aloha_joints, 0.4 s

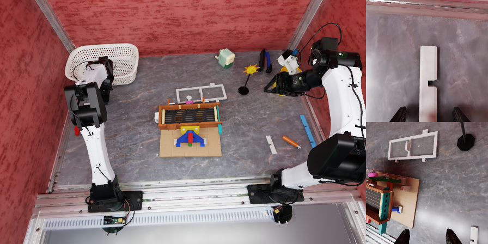R joints -14 84 87 -76 -32 -10, 310 -286 241, 37 45 -82, 11 -89 -44, 35. L joints 6 139 115 -63 -30 -88, 463 434 18, -3 50 -86, 100 7 1, 48. Camera -133 34 831, 49 0 -87, -5 -100 -2
[0.107, 2.429, 2.001, -1.106, -0.520, -1.532, 0.55, -0.243, 1.474, 1.519, -1.321, -0.563, -0.173, 0.40]

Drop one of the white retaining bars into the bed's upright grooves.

[0.111, 2.426, 1.984, -1.088, -0.510, -1.521, 0.06, -0.243, 1.474, 1.519, -1.321, -0.563, -0.173, 0.41]
